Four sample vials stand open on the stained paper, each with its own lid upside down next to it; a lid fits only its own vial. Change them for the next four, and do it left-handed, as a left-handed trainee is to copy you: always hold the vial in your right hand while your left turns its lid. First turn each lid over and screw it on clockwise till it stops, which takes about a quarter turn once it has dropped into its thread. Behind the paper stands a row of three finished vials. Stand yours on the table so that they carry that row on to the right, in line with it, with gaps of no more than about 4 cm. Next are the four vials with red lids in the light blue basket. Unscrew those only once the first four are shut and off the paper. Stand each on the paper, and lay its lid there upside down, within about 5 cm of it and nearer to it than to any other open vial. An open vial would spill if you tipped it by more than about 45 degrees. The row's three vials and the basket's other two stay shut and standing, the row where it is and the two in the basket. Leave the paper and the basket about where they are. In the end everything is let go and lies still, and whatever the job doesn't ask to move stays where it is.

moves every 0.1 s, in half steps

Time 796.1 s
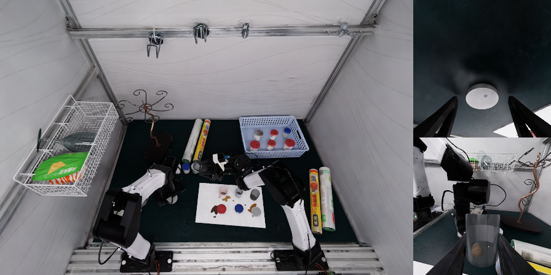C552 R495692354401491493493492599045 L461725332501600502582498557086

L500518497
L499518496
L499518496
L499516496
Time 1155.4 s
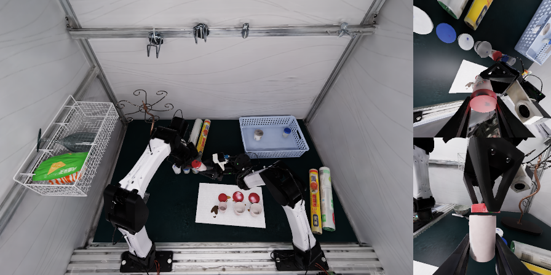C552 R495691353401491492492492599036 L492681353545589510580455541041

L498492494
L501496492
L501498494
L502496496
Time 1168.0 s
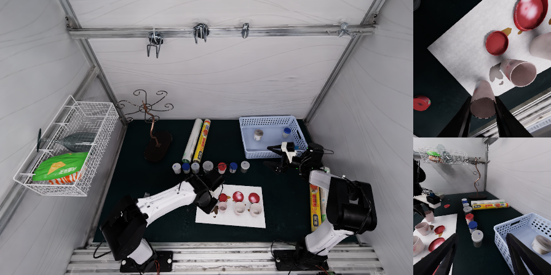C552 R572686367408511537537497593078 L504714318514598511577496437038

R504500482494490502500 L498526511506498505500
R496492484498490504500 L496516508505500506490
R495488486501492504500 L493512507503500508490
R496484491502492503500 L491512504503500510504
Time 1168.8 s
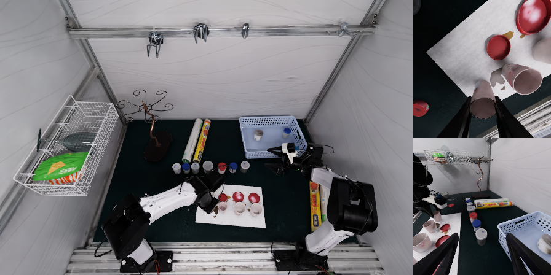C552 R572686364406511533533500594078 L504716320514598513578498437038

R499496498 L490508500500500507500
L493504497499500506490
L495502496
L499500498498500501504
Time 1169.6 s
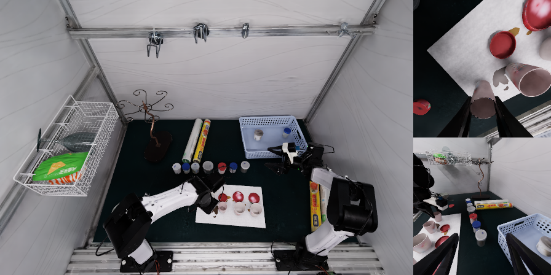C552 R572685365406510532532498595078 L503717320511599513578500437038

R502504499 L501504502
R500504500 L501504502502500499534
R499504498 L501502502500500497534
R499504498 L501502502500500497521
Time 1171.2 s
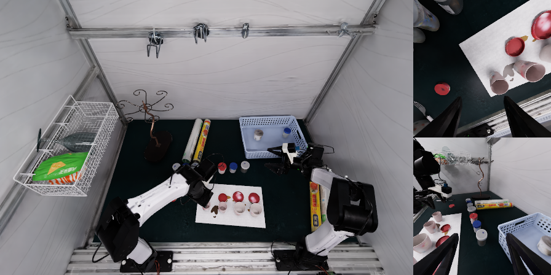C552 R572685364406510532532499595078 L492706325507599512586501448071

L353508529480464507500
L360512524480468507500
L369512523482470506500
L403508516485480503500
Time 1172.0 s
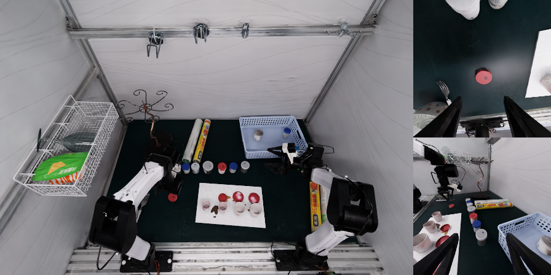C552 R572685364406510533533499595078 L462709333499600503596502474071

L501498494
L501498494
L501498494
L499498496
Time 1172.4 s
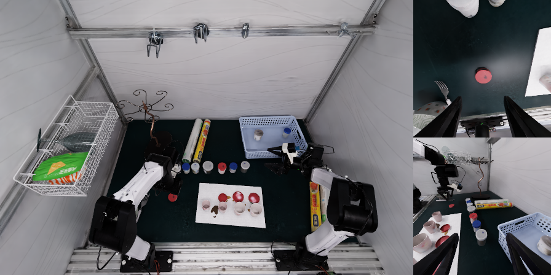C552 R572685364406510533533499595078 L462709333500600501596501473071

hold
L503496500
L502496503
L501496504
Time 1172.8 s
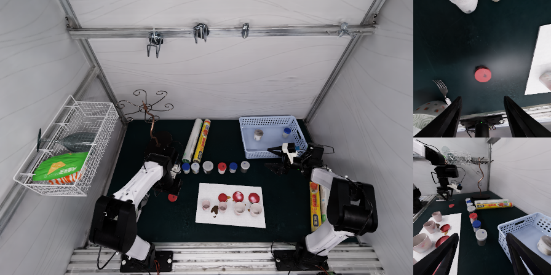C552 R572685364406510533533499595078 L462709332500600500596500473071

L501496504
L501496504
hold
hold
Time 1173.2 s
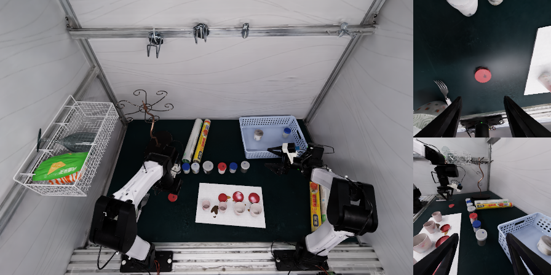C552 R572685364406510533533499595078 L462709333500600500596500473071

hold
L500516500
L501532502
L501558502
L500578500
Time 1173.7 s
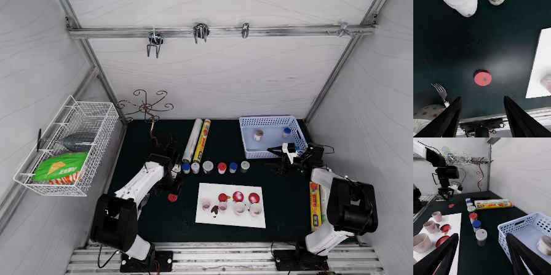C552 R572685364406510533533499595078 L462713333500600500596500473071

L500580500
L502572506
L503558508
L503550508
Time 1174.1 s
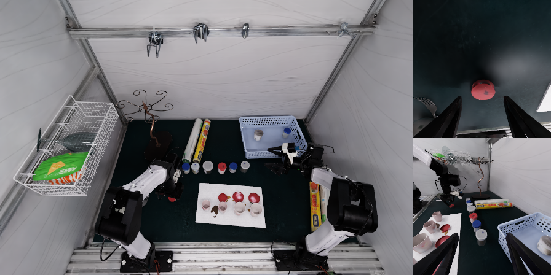C552 R572685364406510533533499595078 L462723333500600499596500473071

L501538504
L501530502
L500522500
L499516496
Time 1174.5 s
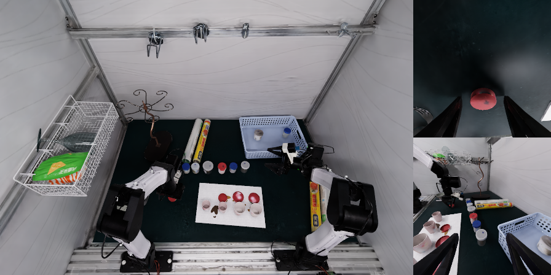C552 R572685364406510533533499595078 L463725334501600501596500473071

L498514494
L497514490
L497514490
L496514488
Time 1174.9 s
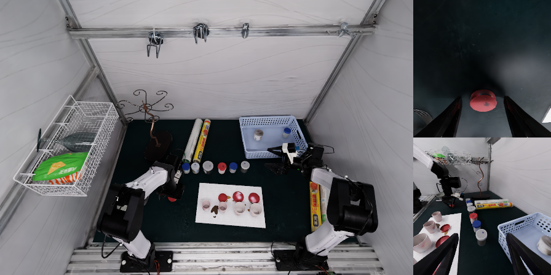C552 R572685364406510533533499595078 L463726334501600501596500473071

L497510490
L499506496
hold
hold
hold
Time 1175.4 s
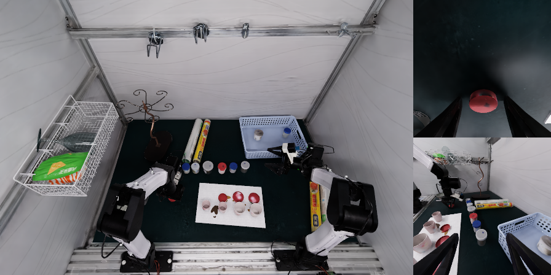C552 R572685364406510533533499595078 L462727333500600500596500473071

R476500488478496504500 L500502500501500502463
R451498476454492508500 L500502500501500502463
R415496457422488514500 L502500499500500500480
R391494448398486519500 L500496497498500501493
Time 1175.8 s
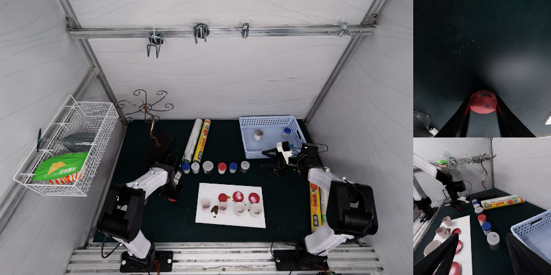C552 R563685360404513525527521594078 L462727333500600501596500473042

R383494444382486521500 L500496497498500501493
R385500442370488522500 L500496497498500501493
R387500446368488521500 L500472497
R385494450370490522500 L499448496
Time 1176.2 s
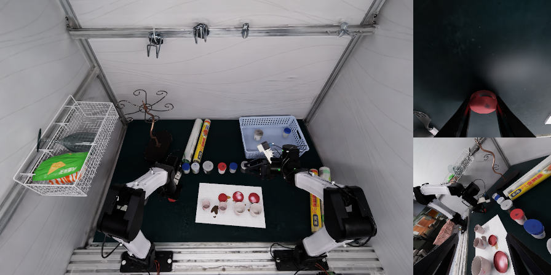C552 R543686349401513506513574565078 L462727333500600500596500473042

R387486456378490522500 L500412497
R386480458380490522500 L502382503505502496490
R405482470398492519500 L523376505520512483490
R423484479414494517500 L542386497529522472504
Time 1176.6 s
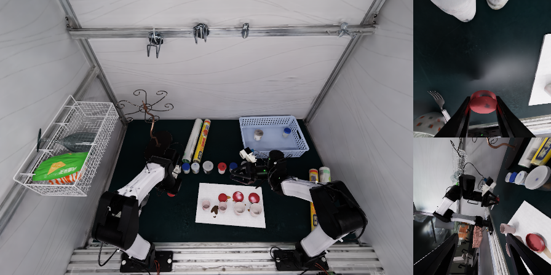C552 R528686341400505494504598518078 L463713335503600506596498472042

R454482491445500512500 L571406493542536452500
R482480506474504509500 L596422497556548438490
R495484511492506506500 L614432502566558428490
R498492511498504504500 L627428515574562422504
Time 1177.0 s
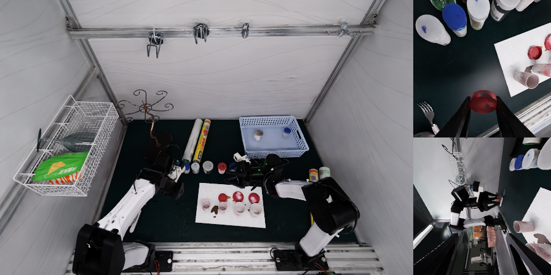C552 R523684339400501492501600499078 L474704332532591525586482453042

R500496510 L637416530582564419500
R499500508504504502500 L641404534587566415490
R497502507504504502500 L642394533593566413490
R497504507 L640380530596566411504
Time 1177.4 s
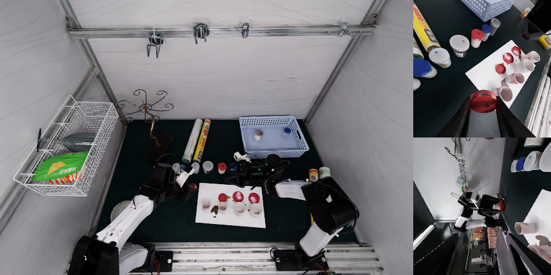C552 R523683340400499493499600500078 L491701334570562536562474426042

R499504506 L635370526598564410500
R500504503 L630364523598564410490
L607370515587554423490
L587378504579546431504
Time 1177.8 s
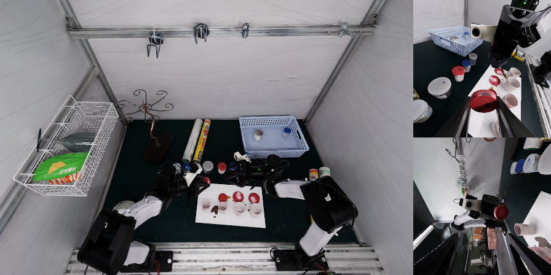C552 R523684340400499494499600501078 L506695338591526532537482409042

L561392493565536446500
L537404486551524461490
L518416484539516475490
L509432486530510483490
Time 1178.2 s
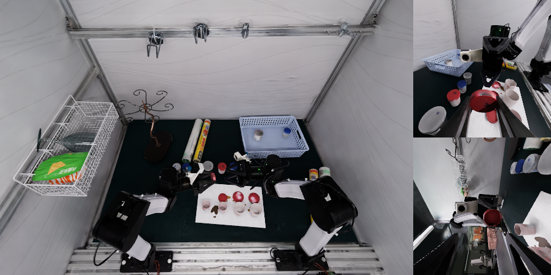C552 R523684340400499494499600501078 L511687339597506525526494404042

L506454488519508489504
L506464488514506492500
L506468491513506493490
L504476492509504496490
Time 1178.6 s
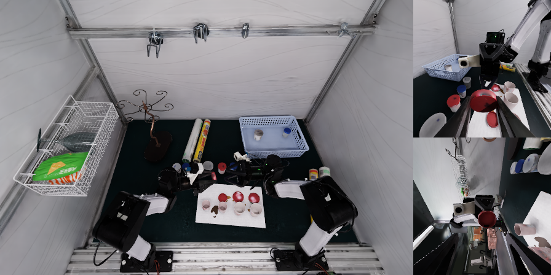C552 R523684340400499494499600501078 L511684338597502523524498403042

L504480495508502497490
L502484496506500498504
L502490499
L500496503500500500490
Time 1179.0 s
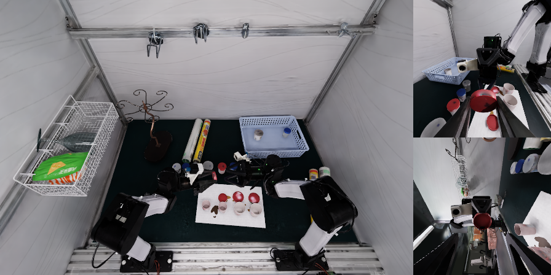C552 R523684340400499494499600501078 L512682337597500522522500403042

L498502504
L500502503
L499502506498500501504
L499502506
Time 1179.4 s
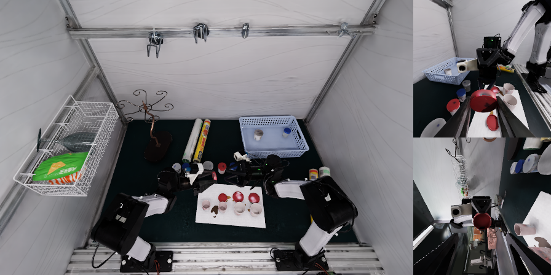C552 R523684340400499494499600501078 L512682337598500522522500402042

L500502503498500501490
hold
hold
L500500503500498500504
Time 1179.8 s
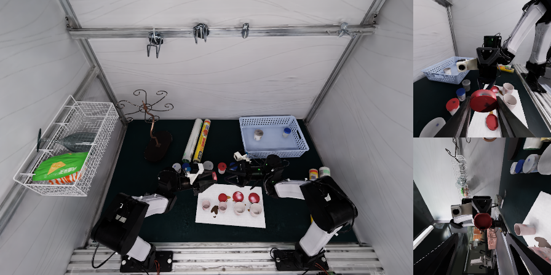C552 R523684340400499494499600501078 L512682337598501522522500402042

hold
L500500503502500499490
R485500496
R471500494
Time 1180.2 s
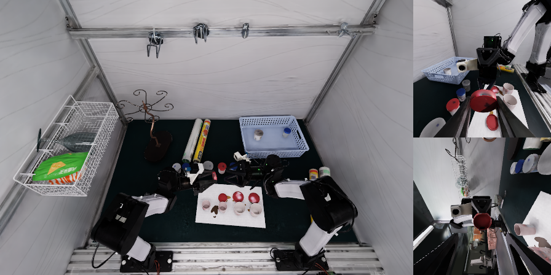C552 R523684340400499494499600500078 L512682337598501522522500402042

R454500491 L500500500500500500504
R443498492
R444494498 L500502500500500500490
R451488503504504502500
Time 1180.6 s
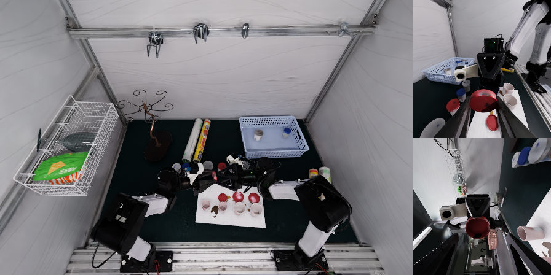C552 R515686337400500492500600499078 L512682337598500522522500402042

R464486508504506502500
R473486510504506502500 L500502500500500500504
R483486510504504502500
R489488508 L500502500500500500490
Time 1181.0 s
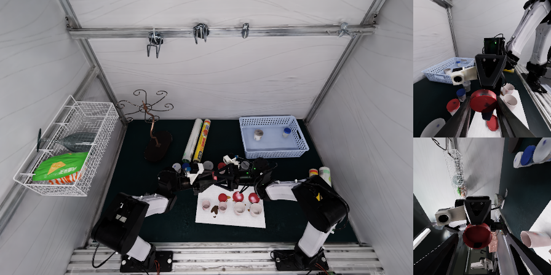C552 R511686337400500493501600499078 L512682337598500522522500402042

R493488507
R493488507
R494488505 L500502500500500500504
R494486505
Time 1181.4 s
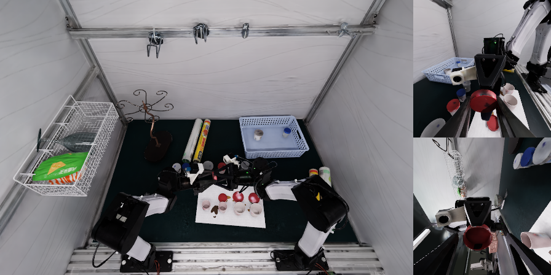C552 R511685337400500494500600499078 L512682337598500522522500402042

R494488505 L500500500500500500490
R497490502
R498496501
L500500500500500500504
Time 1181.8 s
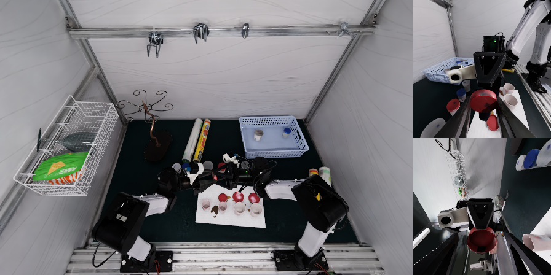C552 R510684338400500494500600500078 L512682337598500522522500402042

hold
R500498500500500500460 L500500500500500500490
R500498500500500500460
R500500500500500500472
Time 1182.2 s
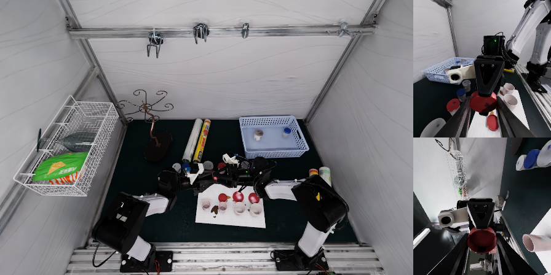C552 R510684338400500494500600501042 L512682337598500522522500402042

R500500500500500500492 L500500500500500500504
R500500500500500500492
R500500500500500500492 L500500500500500500490
L500500500500500500540
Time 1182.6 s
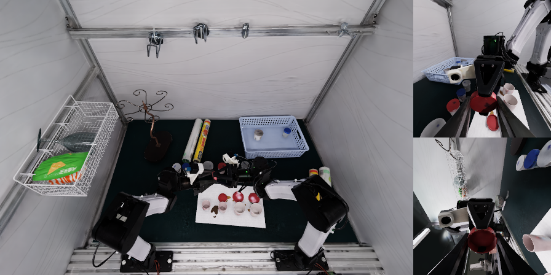C552 R510684338400500494500600501042 L512682337598500522522500402049

L500500500500500500540
L500500500500500500528
hold
hold
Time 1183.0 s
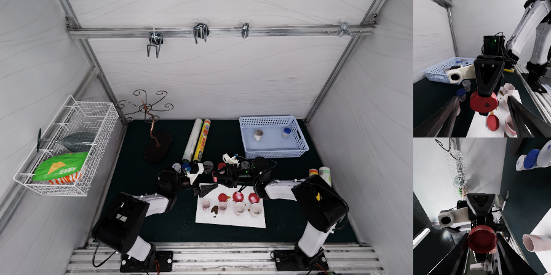C552 R510684338400500494500600501042 L512682337598500522522500402083

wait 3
R514500502 L488500497
R528500505 L474500494
R539506506501502492490 L447502491497494502500
R548510505502502482490 L426504486495490506500
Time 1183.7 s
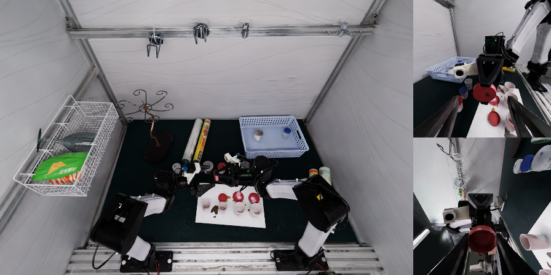C552 R513685340400502496502600501042 L507682338597501525525500403083

R530526493503504453490 L399508489484476516500
R509540481503506429490 L382516496474466526500
R488562477504512403490 L366532502462452537500
R479594468499516382490 L359554506449444542500
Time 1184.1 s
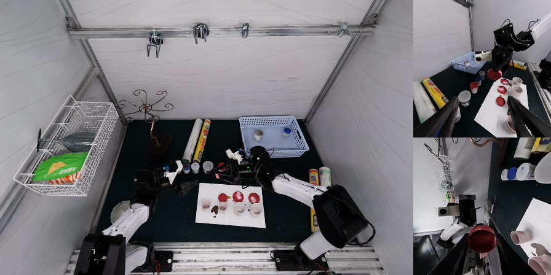C552 R512684341404526502526596507042 L487677339589510545545500411083

R483620463496522365490 L354566509440440543500
R497626465497526355490 L348572511437434546500
R515630472497528352490 L345574503437434546500
R534638478497532352490 L347570496438434544500
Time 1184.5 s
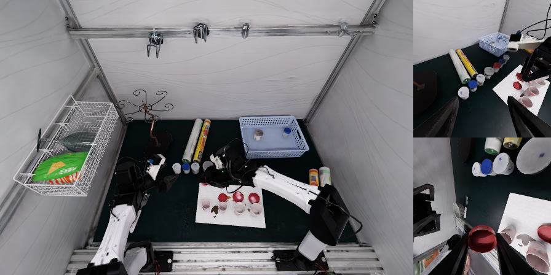C552 R500694336435576509576564507042 L463681345563539567574494433083

R549632482498534361490 L348560494443436544500
R553614484501532374490 L350554494445436544500
R562602487502528403490 L380548490454450535500
R566594492502524427490 L409540487464462528500
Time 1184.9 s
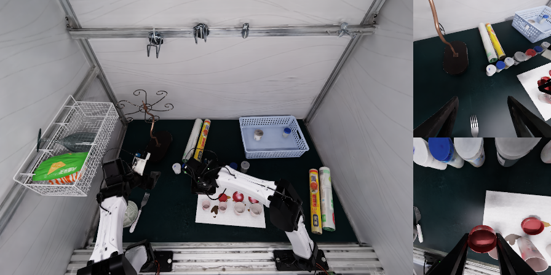C552 R497711334483597515599517501042 L442686347533563570592497460083

R567586494501520453490 L447528481474478519500
R549576499499516471490 L471518484484488512500
R535562504501512484490 L485508489490494507500
R527558503499510488490 L490504490494496505500
